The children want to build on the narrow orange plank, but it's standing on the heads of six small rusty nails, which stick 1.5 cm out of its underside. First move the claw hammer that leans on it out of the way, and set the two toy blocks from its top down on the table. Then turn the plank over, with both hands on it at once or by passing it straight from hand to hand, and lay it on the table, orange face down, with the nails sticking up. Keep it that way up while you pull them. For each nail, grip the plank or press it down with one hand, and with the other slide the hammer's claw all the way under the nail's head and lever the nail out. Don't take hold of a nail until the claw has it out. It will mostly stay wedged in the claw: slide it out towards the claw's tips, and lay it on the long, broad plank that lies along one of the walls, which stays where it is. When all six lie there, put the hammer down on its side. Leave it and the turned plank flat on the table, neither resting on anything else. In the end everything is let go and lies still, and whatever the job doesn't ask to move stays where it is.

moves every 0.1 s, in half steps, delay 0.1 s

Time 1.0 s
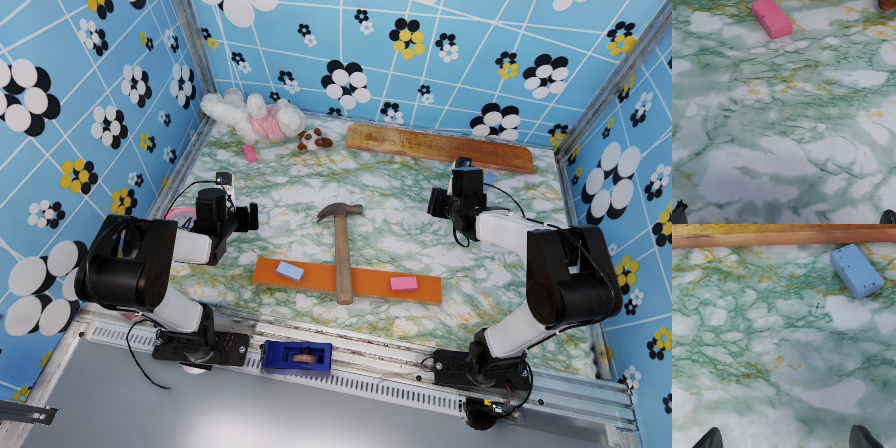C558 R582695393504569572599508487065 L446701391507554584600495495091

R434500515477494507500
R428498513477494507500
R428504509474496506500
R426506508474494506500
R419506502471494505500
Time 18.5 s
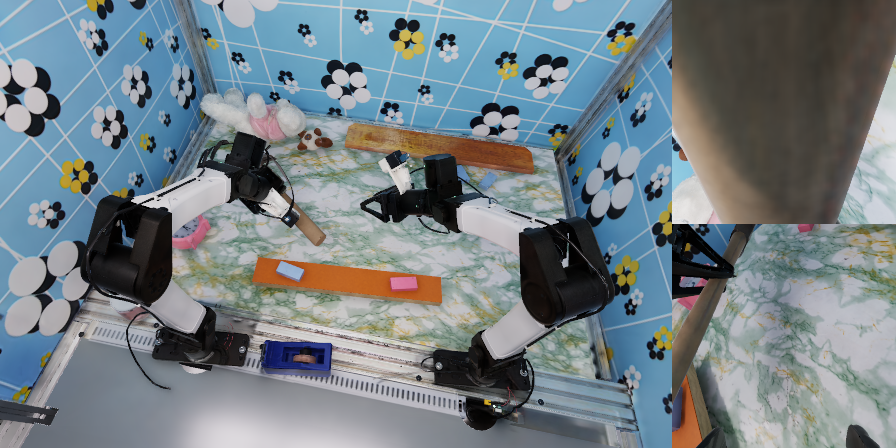C558 R530680378420550534557542571062 L474689391528584546436552444035

R524550423497470459500 L434506519473482540490
R528550421498470456500 L431512519470480539490
R530550416497468457500 L429526515467478537490
R533550414497466457500 L428540509464474536490
R536552411496464460500 L428552502461472535490
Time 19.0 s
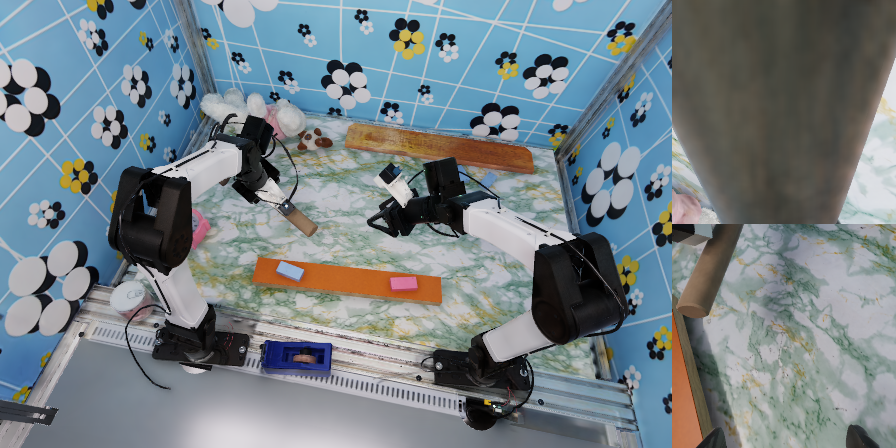C558 R534681370427562529552523582062 L465693396505594534434528431035

R538552410494462461500 L427558501460470536490
R540554404490460462500 L443536493469478527490
R542556399486458462500 L458510487480486519490
R543558394484458463500 L471488478488494512490
R546556390484456463500 L479480479491498509490
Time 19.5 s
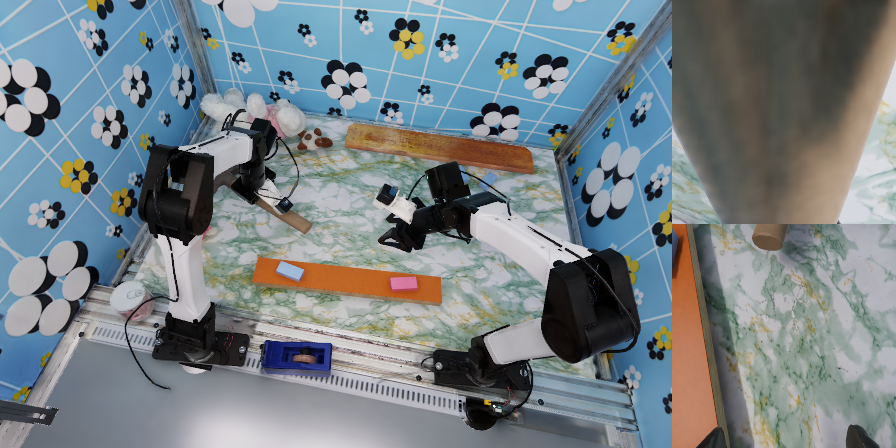C558 R539684360437575522535502594062 L456704399487598515443505418035

R545554388483458466500 L480480483491500509490
R544556391480460468500 L481480485493500508490
R540558395476466470500 L483482484493500508490
R533552412474476475500 L486490485494500505490
R531548418473480478500 L488492486493500504490
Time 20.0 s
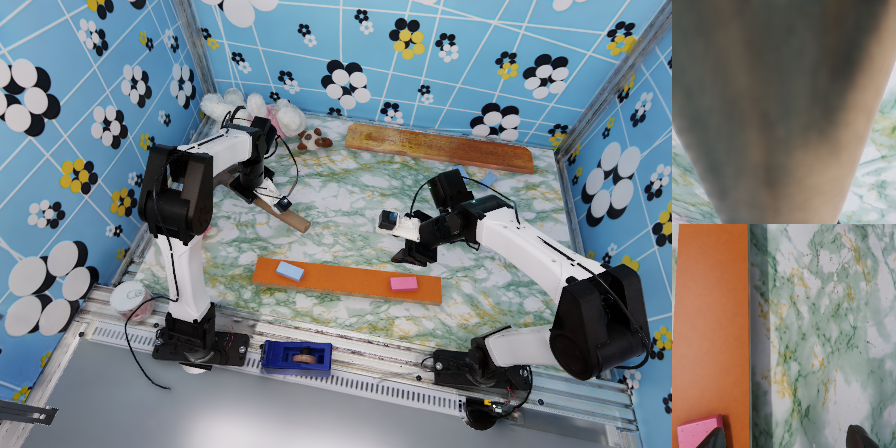C558 R544686350446583514512491599062 L455703399485598514443503418035

R529546423474484479500 L493494490
R529544423473484482500 L498494496
R526544422473486482500 L503496501
R525542425473488482500 L503496501
R525542425473488482500 L503498501
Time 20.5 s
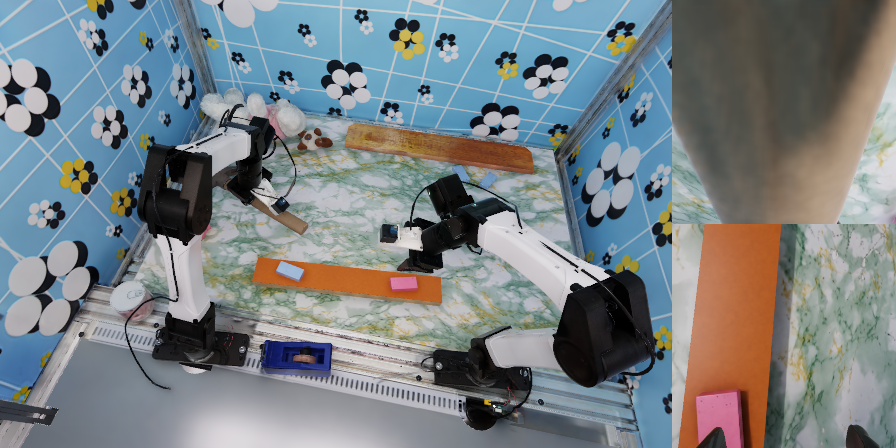C558 R547688346451586511502488599062 L453702397483598511444499417035

R526540427471488483500 L503498501
R524540432471492486500
R522538436471494487500
R519536439471498490500
R518534442471498490500
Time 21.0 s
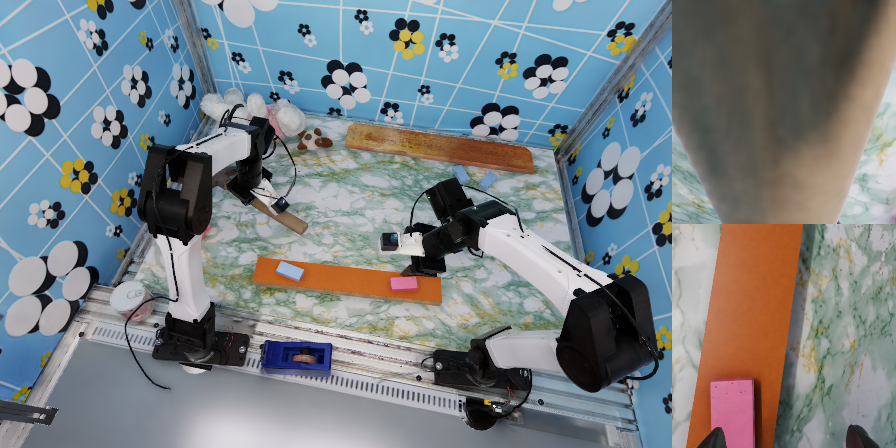C558 R548688344454588510496487599062 L453702397483598511443499418035

R516534443471500490500
R516534443469500491500
R514530448471500492500
R512522461477500494500
R506514472485500496500
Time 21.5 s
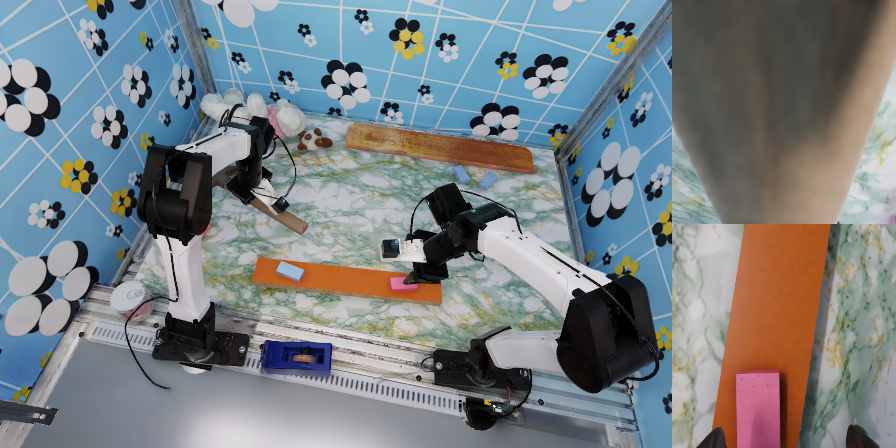C558 R550691339456590504495494600062 L453702397483598511443499418035

R503508483490500498500
R500502491
R496500497
R496498500
R496498502
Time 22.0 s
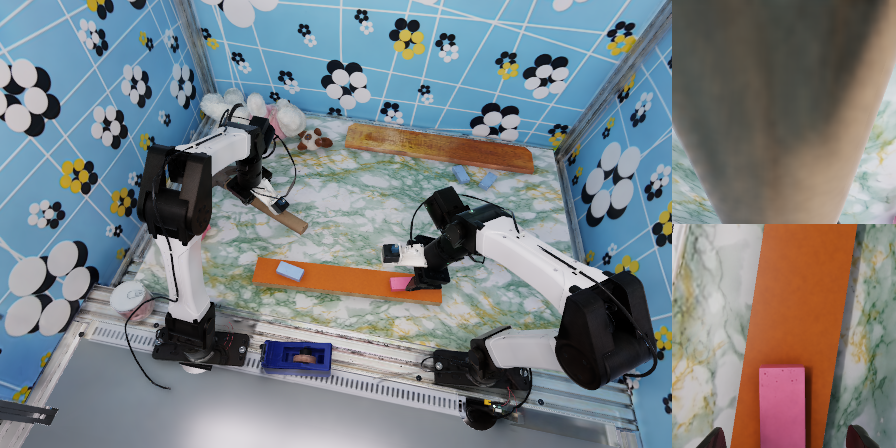C558 R551693337458591498495499600062 L453702397483598511443500418035

R497498504
R497498504
R499498503
R499498503
R499498503
R499498503
hold
L500526500
L500552500
L500562500
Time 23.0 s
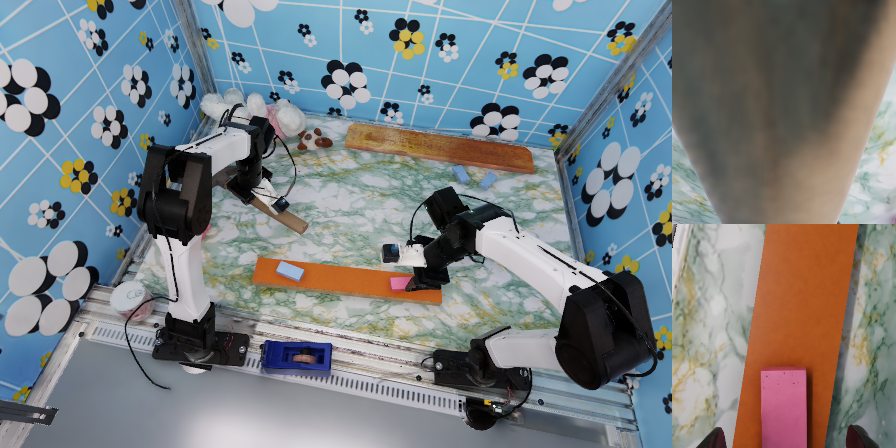C558 R550693336458591498495500600062 L454703397484598512443500418035

L498566496
L499560498
L500560500
L500554496
L498550492493500504490
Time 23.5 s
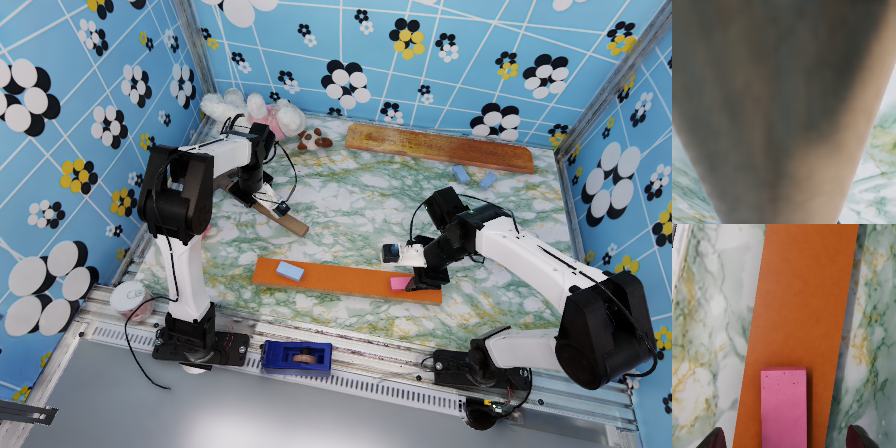C558 R550693336458591498495500600062 L454707398485598515443503418035

L497544490492500502528
L496542491492500502528
L495540489490500503522
L497542481488500504500
L498542479486500503500
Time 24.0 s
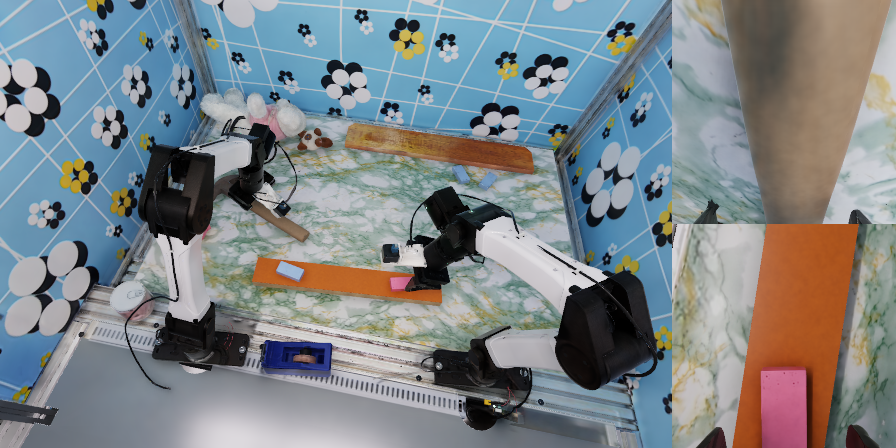C558 R550693336458591498495500600062 L454708400484597518443506418061

L496540478486500503500
L496536478487500502500
L496520484492500502500
L499472494
L500430500
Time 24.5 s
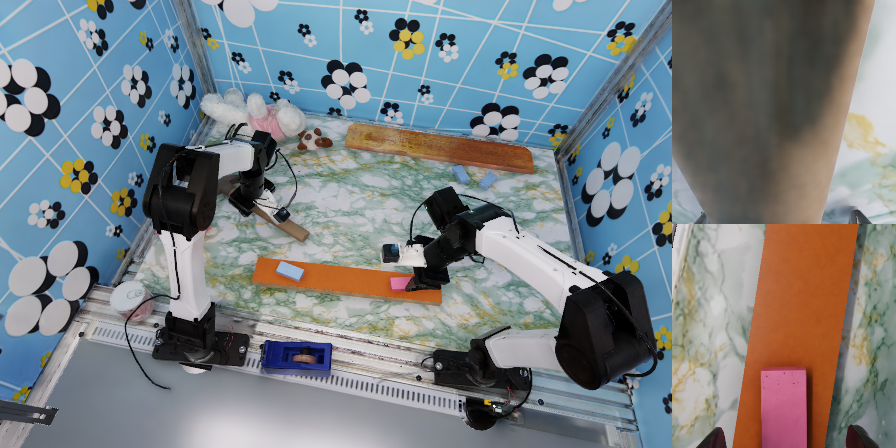C558 R550693336458591498495500600062 L453713397483598512443500418061

L525398474498498487500
L550374453500494478500
L574372419497490466500
L590378402493488459500
L584416398489486459500
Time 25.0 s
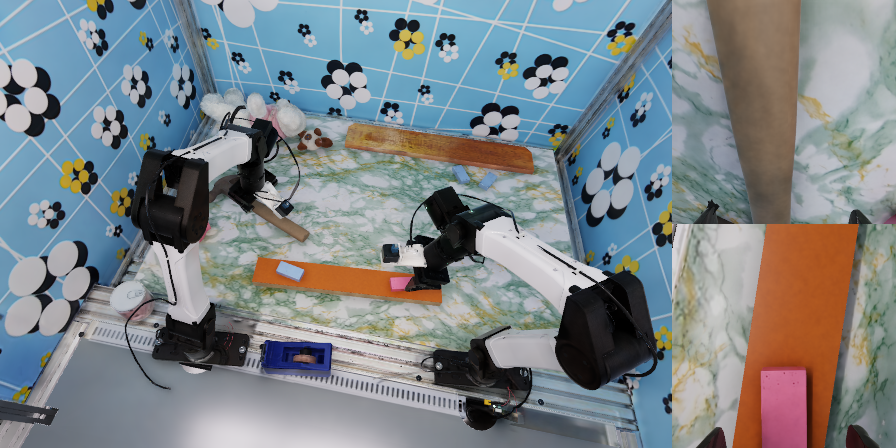C558 R550693336458591498495500600062 L459698391490599510444503417061

L572452397485486461500
L564478399481486462500
L549486422485488470500
L549482429488488470500
L550478426489486470500
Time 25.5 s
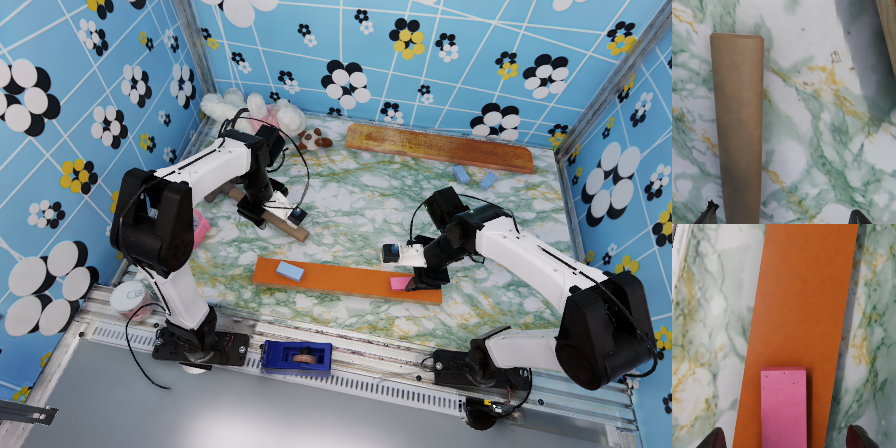C558 R550693336458591498495500600062 L470692374508600502450506414061

L556478414486488467500
L548476434489488470500
L546474435489488470500
L544474431488488470500
L543472425485490470500
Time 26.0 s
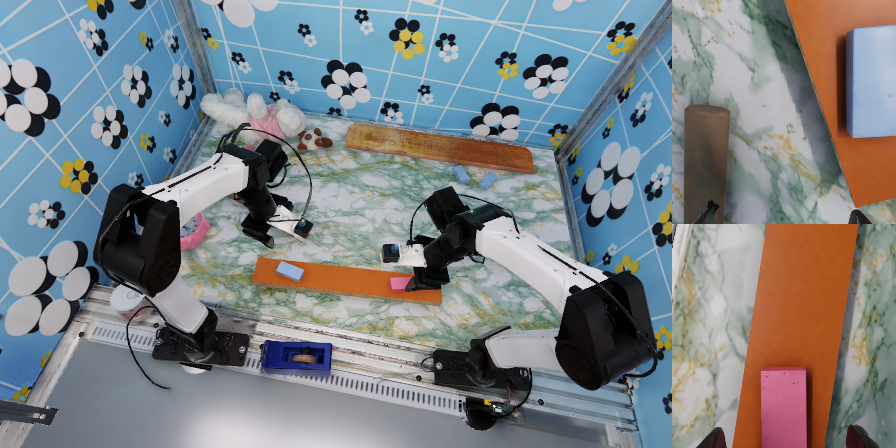C558 R550693336458591498495500600062 L477692360521598494456504410061

L542470432486490471500
L531474455488492477500
L528488462490492480500
L523496466492494484500
L522500467494496483500
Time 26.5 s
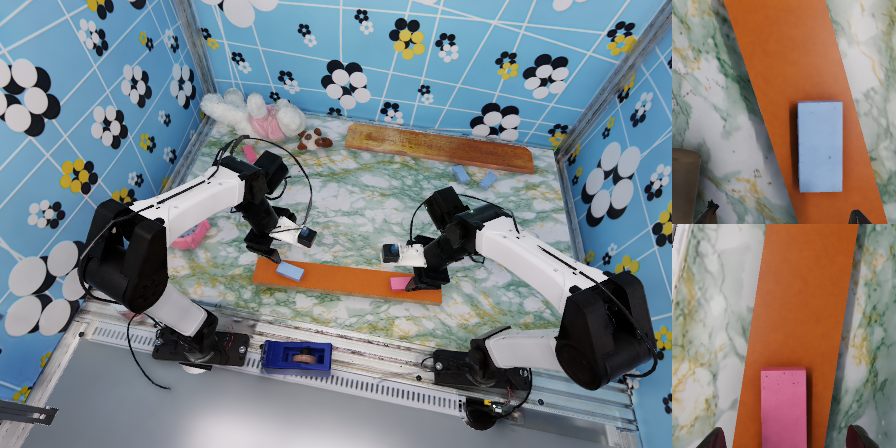C558 R550693336458591498495500600062 L481691350531594488460501408061

L522496476496496484500
L522492482498496483500
L522492485499496485500
L521492483499498485500
L521492483499498485500
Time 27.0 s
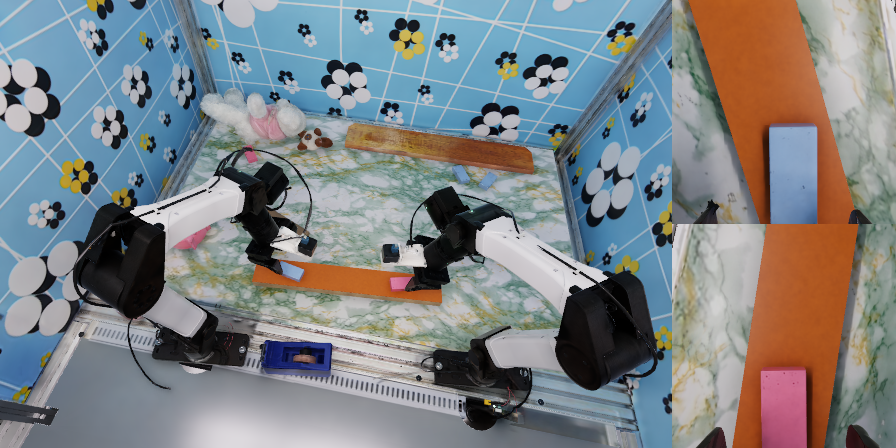C558 R550693336458591498495500600062 L482694346534593484461498408061

L520490486499498485500
L518486491500498487500
L517482494501498488500
L516482496502498490500
L513482496502498490500
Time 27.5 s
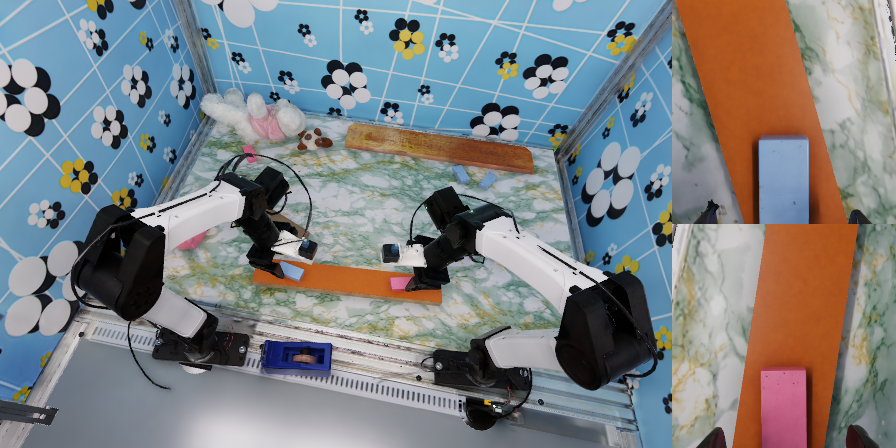C558 R550693336458591498495500600062 L483695344535592483462498408061

L513482496504498489500
L512482496502500490500
L512484496502500490500
L508490498499500494500
L504494500
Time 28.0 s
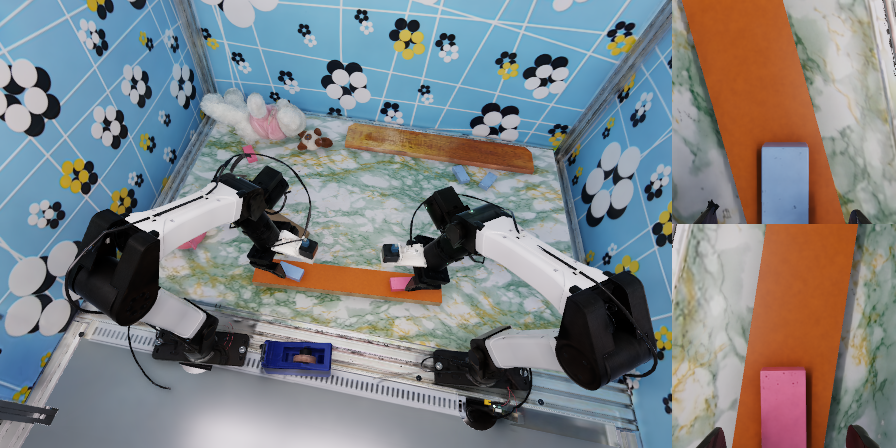C558 R550693336458591498495500600062 L484693344539591484462500407061

hold
hold
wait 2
R503516501 L497514504
R504528503 L495528503
R505538502 L492538502
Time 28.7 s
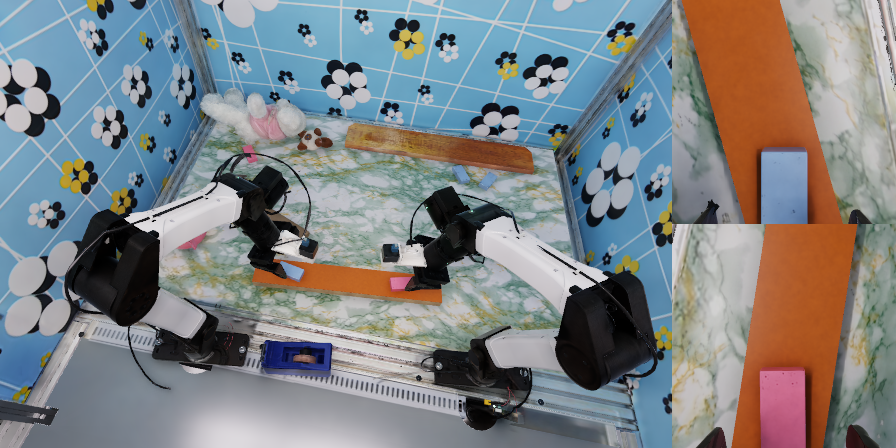C558 R550693337457590499495499600062 L485693343540590484462500407061

R507540496 L493534499
R506540495 L495532503
R504538496 L498530505
R506540495 L495534503
R505540493 L494536501
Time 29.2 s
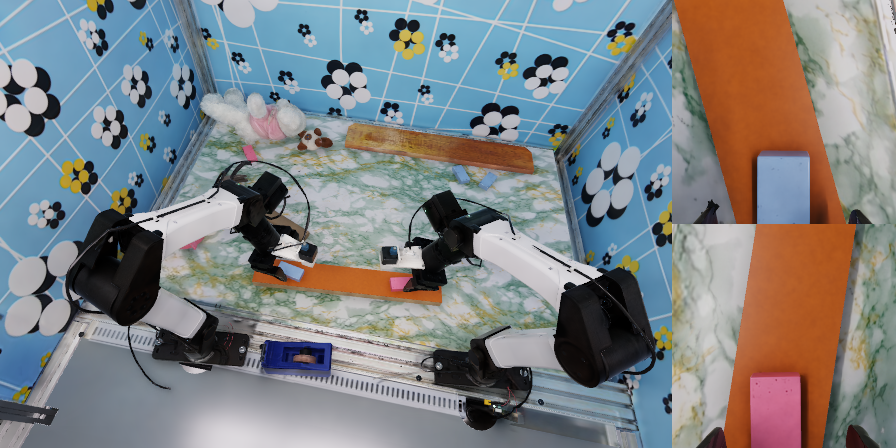C558 R550696337457590500495498600062 L484697343541590485463501407061

R505538493 L494534501
R506538495 L496534500
R507534492 L496530500
R507530492 L495526498
R507524492 L495520498
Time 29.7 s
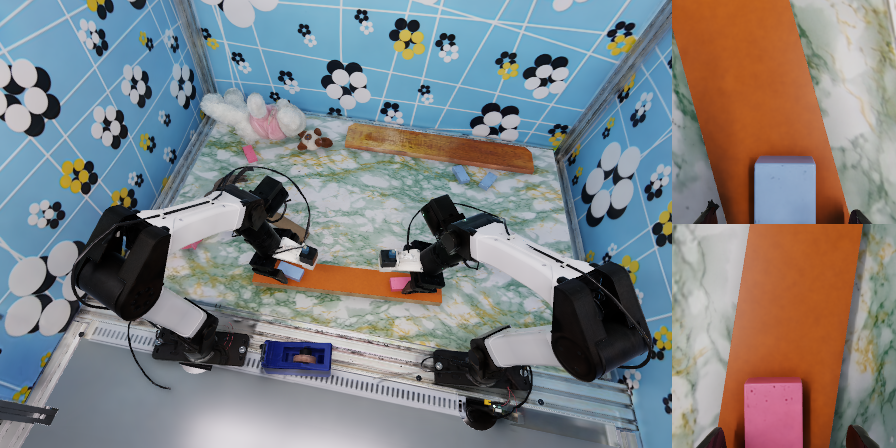C558 R550700338457590500495497600062 L485701343541590485463501407061

R507522492 L494518496
R508522489495500498500 L494516496
R508522489493500499500 L491518495
R506518490495500498500 L494514496
R504508496 L495508498
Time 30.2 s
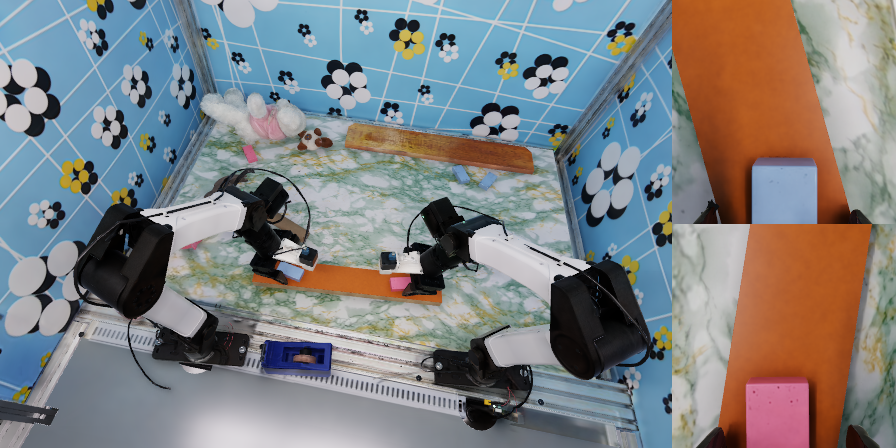C558 R550702337458591499495499600062 L484702343540590484462500407061

hold
hold
hold
R499500498498500501460 L498502501501500502460
R499500498498500501460 L498502501501500502460
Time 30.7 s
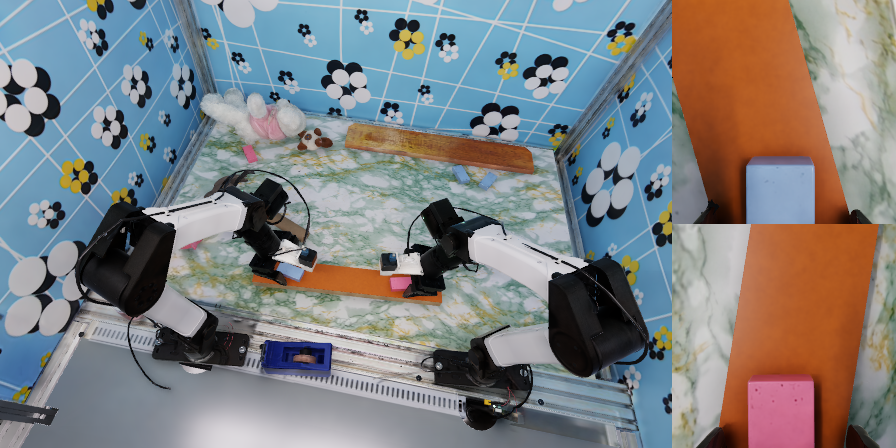C558 R551703337458591498495499600062 L484703343540590484462500408061

R499500498498500501474 L498500501501500502474
R500500500500500500490 L497502499501500502491
R500500500500500500490 L500500500501500502491
R500500500500500500490 L498500501501500502491
R500480500 L498480501
R500460500 L498458501
R505434529500508500490 L481436512501490502490
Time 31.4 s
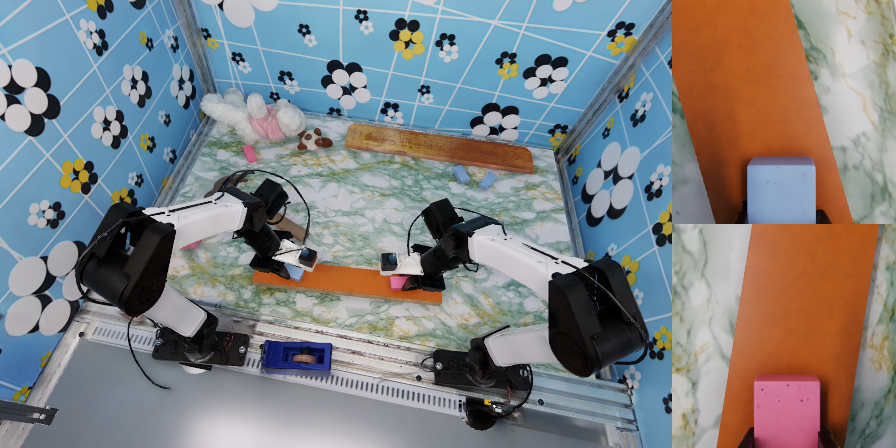C558 R551702336458591497495500600029 L484703343539590483462500408028

R510414560503514501490 L470414524502482499490
R514430582503520501490 L457430530504476498490
R518464582499522498490 L454456525502476499490
R521492574495522498490 L455480518498478501490
R520496577495524498490 L456486520499478498490
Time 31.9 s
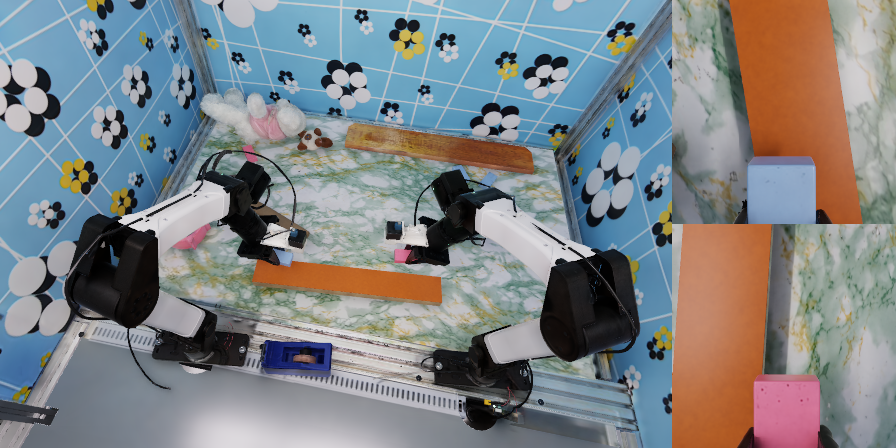C558 R553692350457590504505498600028 L477694348541591490475500403028

R518488590500524500490 L456486524502478499490
R516486595503526501490 L459484525502480499490
R516498595503526501490 L459486525504478498490
R518510594503526501490 L455486527504478498490
R515514589504524500490 L456486528504478498490
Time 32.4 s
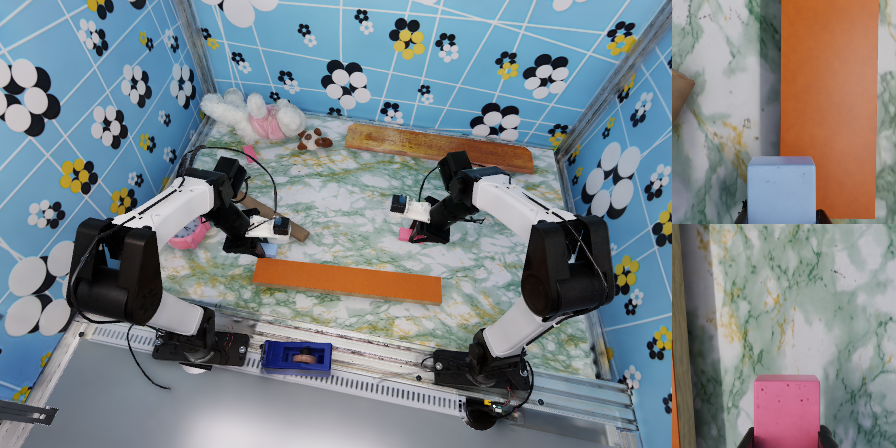C558 R557694365458591507520502598028 L467694353542591495492499400028

R509536567506518499490 L454486529504476498490
R503554547506512499490 L453484532504474498490
R503560532506508499490 L458486532504476498490
R504566521504506498490 L449484541504472498490
R502562517505506497490 L440484550504468498490
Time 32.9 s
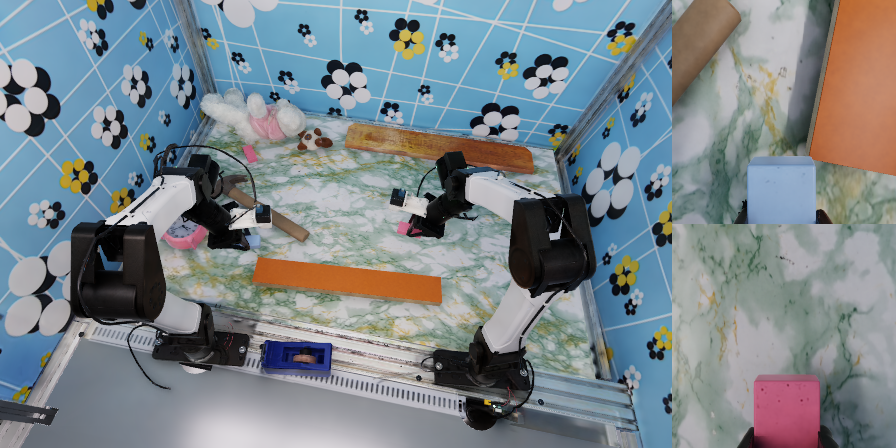C558 R559703373458590509527502596028 L457694358542591503510499400028

R501542520506506499490 L451484545504474498490
R500532518506504499490 L452500544504474498490
R501526520506504499490 L451514545505470497490
R501520515505504497490 L454514543505472497490
R503516510 L470536535506480499490
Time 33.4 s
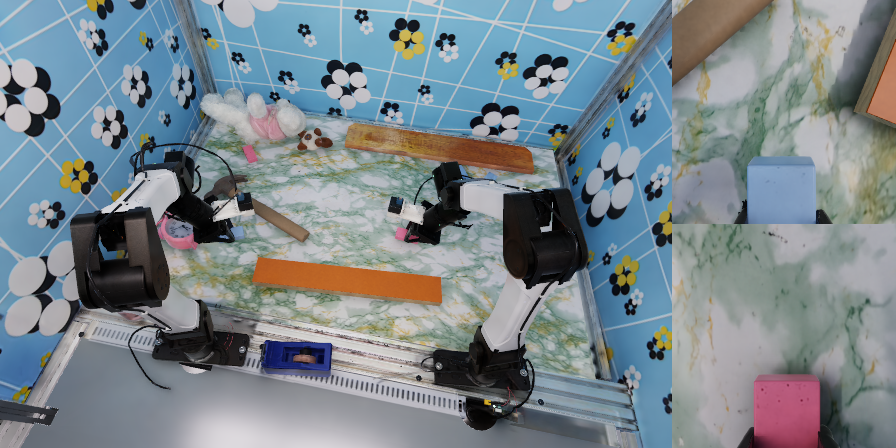C558 R559711374458590511528501596028 L446695365540591510529498404028

R502508508 L490560521504490498490
R502506508 L499564512
R503506505501504497522 L500562513
R502506504501504497522 L497556521509496500490
R504506503499502498516 L497548521509498500490
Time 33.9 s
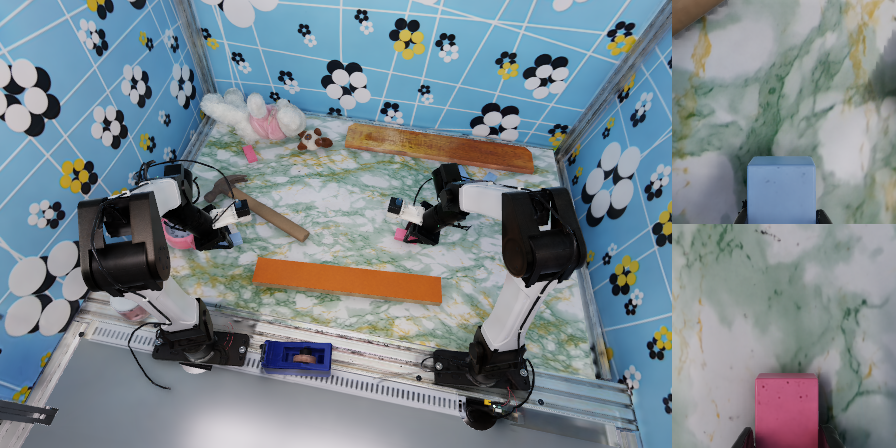C558 R559712375458590513528500596041 L444707366540591511534497406028

R503506501 L497542517507498501490
R503480501 L498520519507498501490
R501454502 L497506517507498501490
R501430502 L497502513504498500523
R501410506 L499502507502498499523
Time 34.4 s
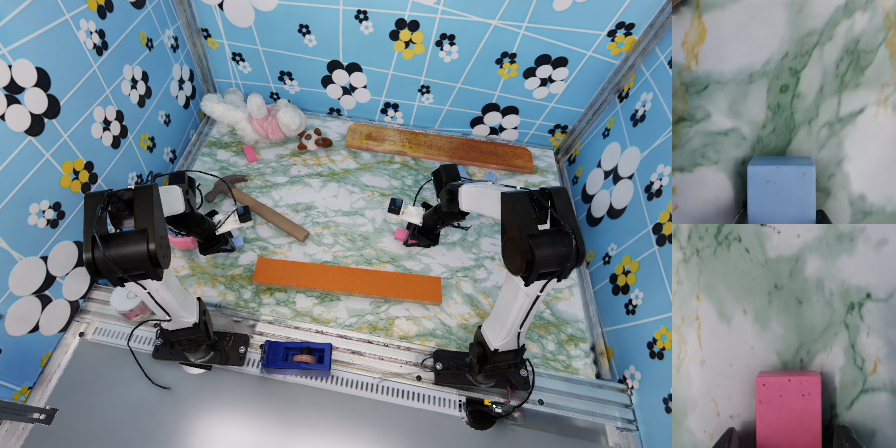C558 R559712375459591511529502596049 L443713368540591514534500406031

R505416506504508503500 L500502504502498499517
R513434505498518505500
R520454499493524508500 L500478500
R521460503490528512500 L500454500
R517456507494530514500 L501432502
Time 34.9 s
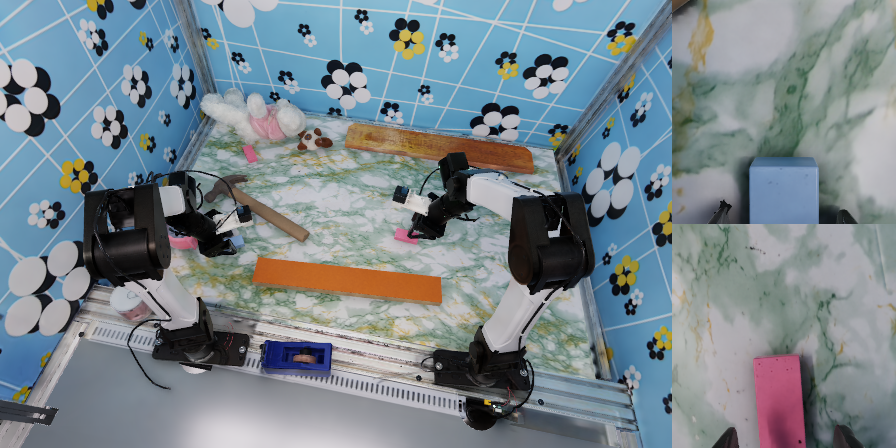C558 R561704375459591512537504593049 L443713368540591514534500406050

R513450509496530515500 L499412507
R512446510497528517500 L522420509499504503500
R511446508497528517500 L547438501492508506500
R511448508495528518500 L567454496487512509500
R510448511495528518500 L571458494486512512500
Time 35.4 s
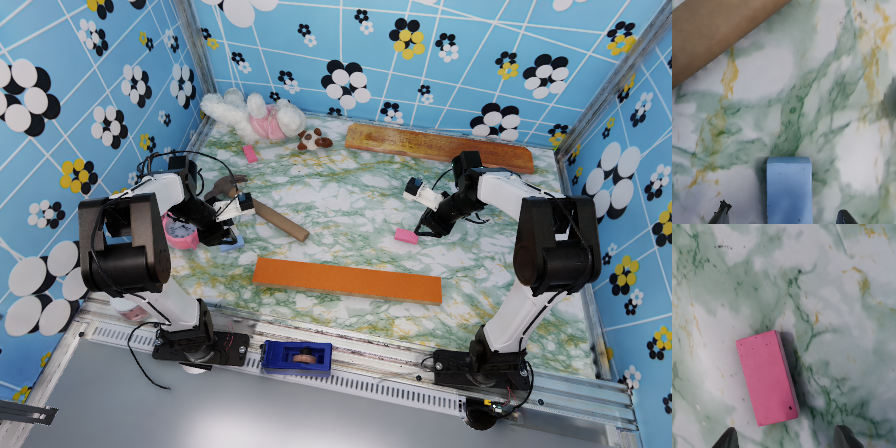C558 R566701376457589514553512584049 L448702369539591512531500405050

R510446511496528520500 L566460494488510512500
R512446510498528519500 L564464495489510514500
R512444510498528519540 L566474490487510515540
R511444508498528519540 L566480490488508517540
R511446508498528519522 L567486487491508518522
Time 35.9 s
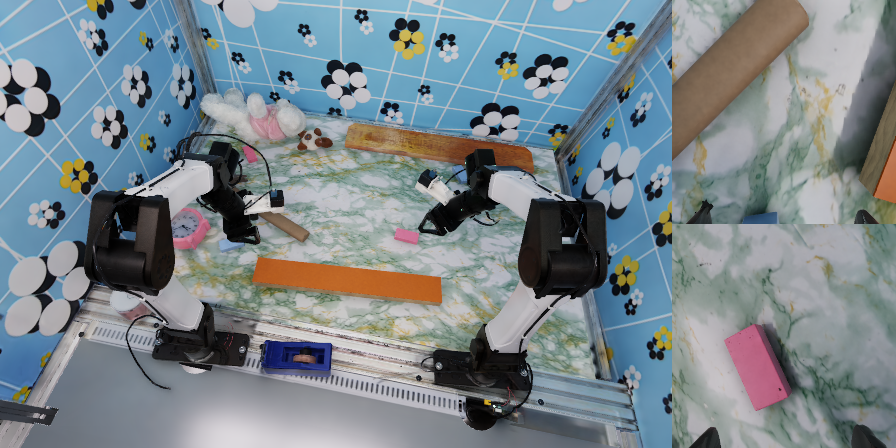C558 R570699377454587517566520572067 L462697368534594503520496402067

R511446508498528519500 L566488485493508517500
R511446508498528519500 L565490483495508518500
R512446507496528520500 L567490482495508518500
R512446507496528520500 L567490478500508518500
R512444507498528519500 L568490475500508518500
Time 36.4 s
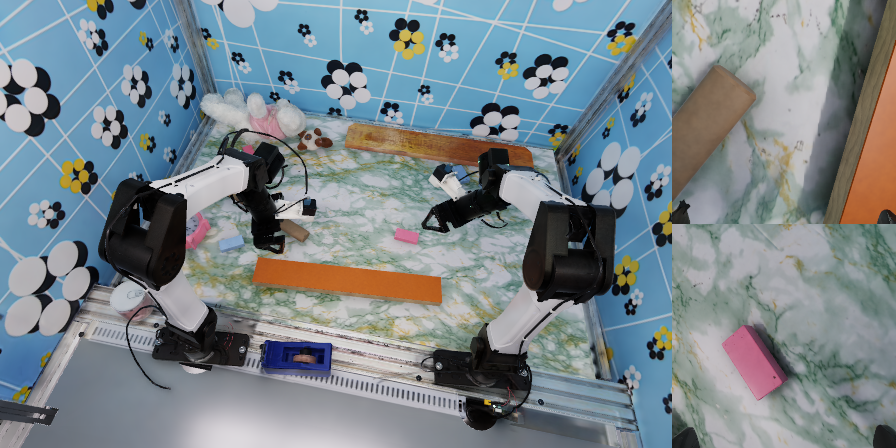C558 R574695377451585520577531555089 L478696363524597494509492401089

R511444508498526519500 L566490472502508517500
R511442508498526519500 L566490472504506516500
R512444507498526519500 L566490467506506517500
R514444506498528519500 L566488463506508517500
R513442505498528519500 L565484459508508516500
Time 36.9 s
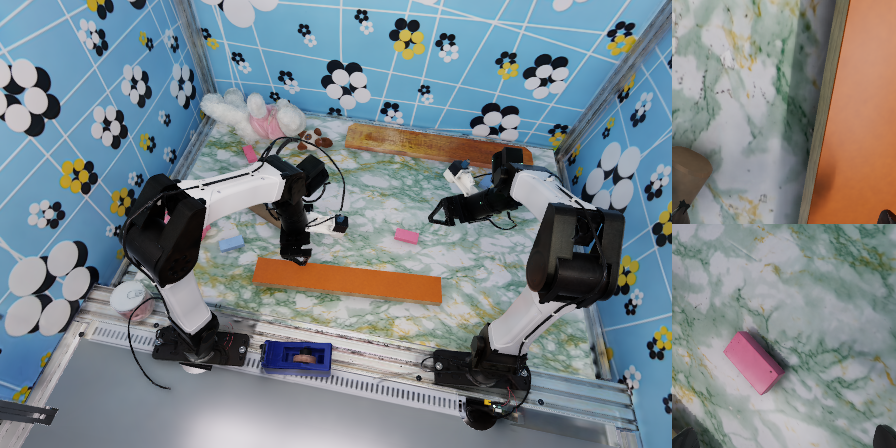C558 R578692377448582524583541538089 L493696355513599492500492400089

R512442505500528518500 L563482456510508515500
R510444506500524518500 L556482455511506513500
R510446506502522517500 L548482461511504513500
R508450507501518515500 L539484470510502511500
R504454507505512511500 L522486487508500507500
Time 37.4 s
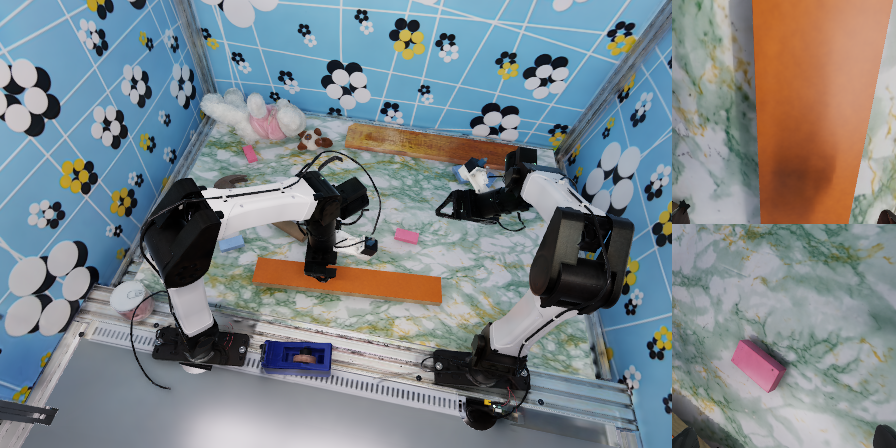C558 R581689377447580528585549520089 L505695345505600495491496400089

R499456507508506507500 L516498492507500505500
R496458506510502506500 L511506495505500506500
R496460506509500505500 L514510493504500504500
R496462506511500504500 L517512494506502504500
R496462506511498504500 L516508496507502501500
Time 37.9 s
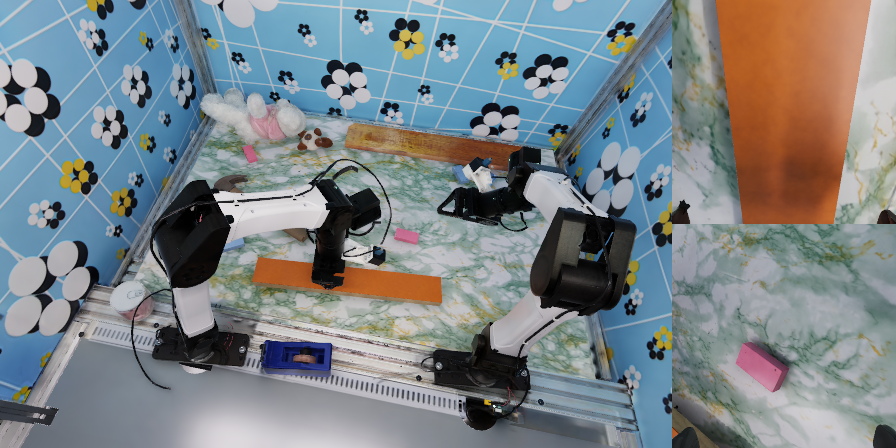C558 R582687377446579529584552515089 L508696342501600497490497401089

R496466506511498504500 L514508497507502501500
R498478505508498503500 L514510497
R498492501 L513514494
L509512496
L504508498
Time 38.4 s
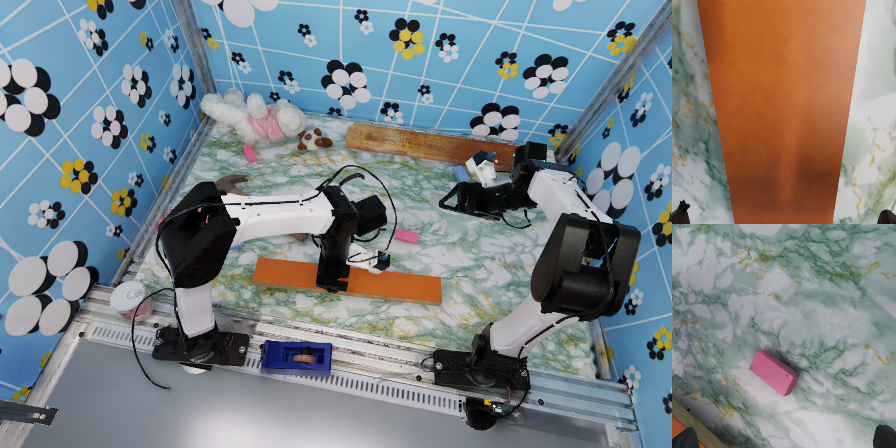C558 R582683378444576533583553518089 L510698340501600498489498401089

L503504501
hold
hold
hold
hold
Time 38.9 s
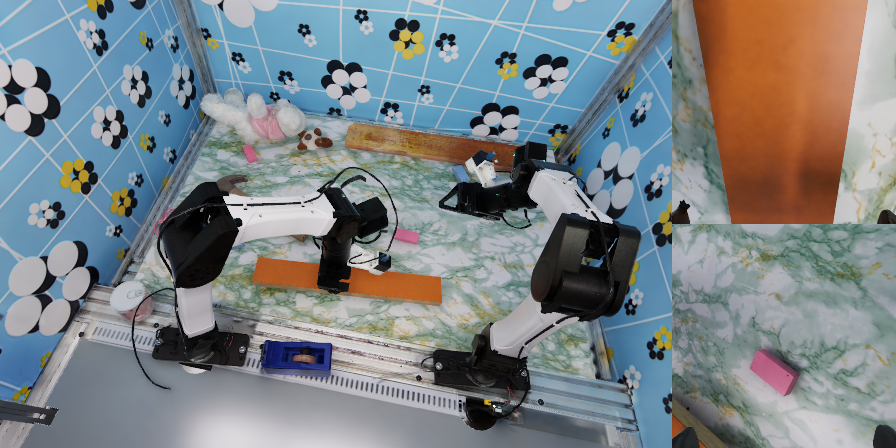C558 R581683378444576533583553519089 L511698340501600499489499401089

hold
hold
hold
hold
L501520502
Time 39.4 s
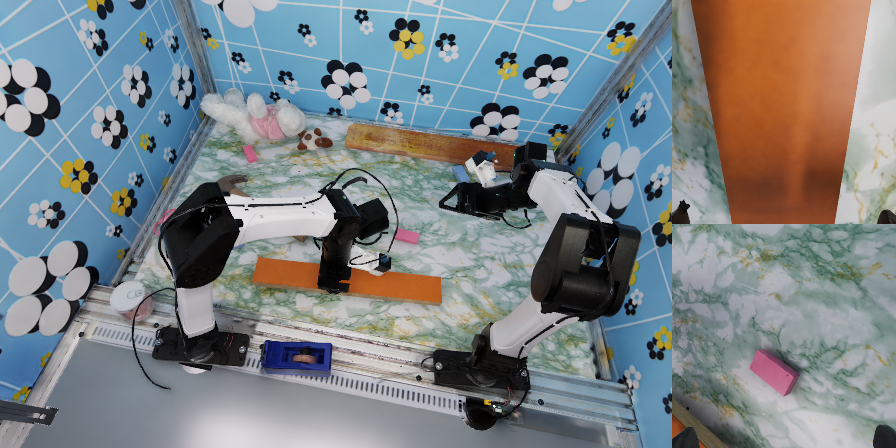C558 R581683378444576533583553519089 L511699340500600500489500401089

L502534504501502497500
L500544504
L502532504
L505524506502502495500
L506520508502502495500
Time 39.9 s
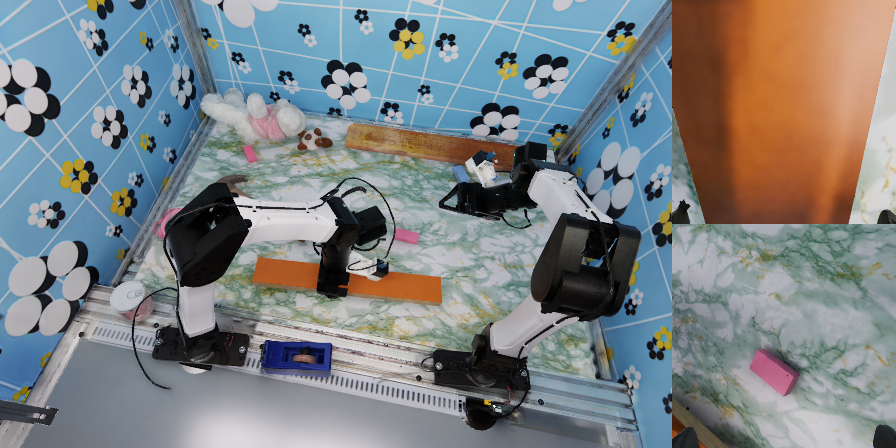C558 R581683378444576533583553519089 L510705340500600499489499401089

L504522507
L503520505
L502520504
L502520504
L502520504
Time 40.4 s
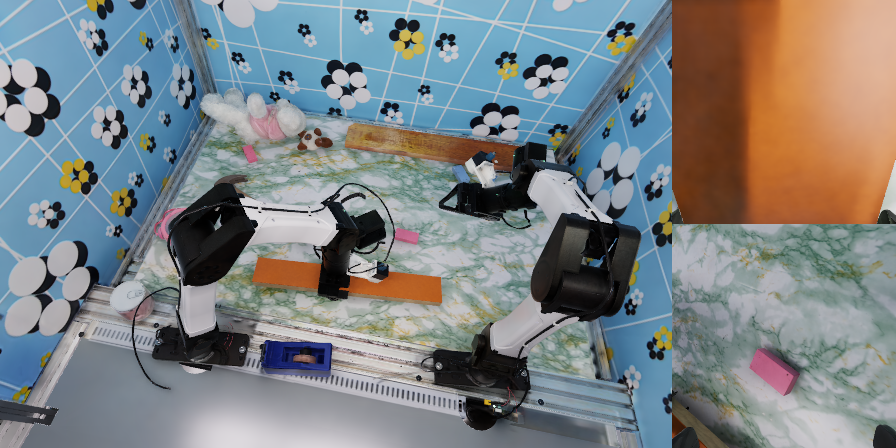C558 R581683377444576532583553519089 L511709340501600500489500401089

L500514504
L499508503
L499504503
hold
hold
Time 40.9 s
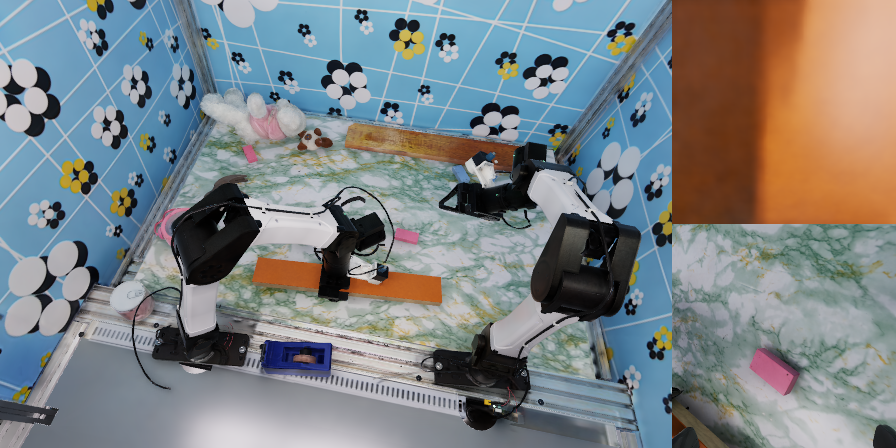C558 R581683377444576532583553519089 L511711340502600500489500401089

L496502502
hold
hold
hold
hold
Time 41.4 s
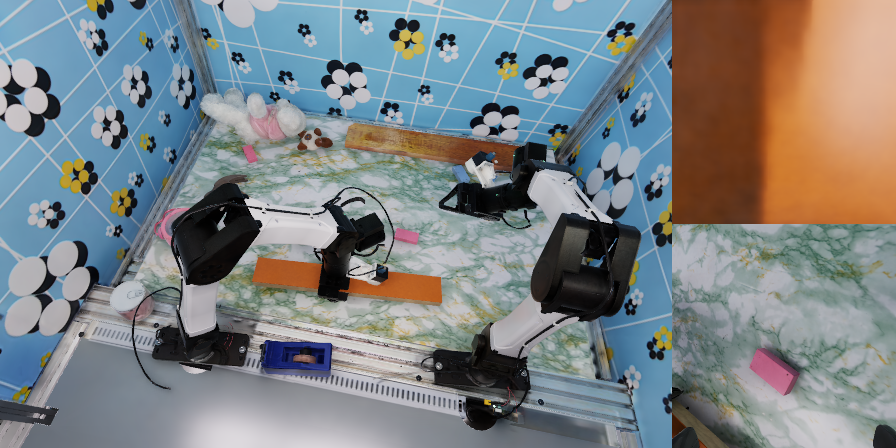C558 R581683377444576532583553519089 L511711340502600500488500401089

hold
hold
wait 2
L502498499501500497463
L502498499501500497463
R492500520501506511500 L502474499501500497479
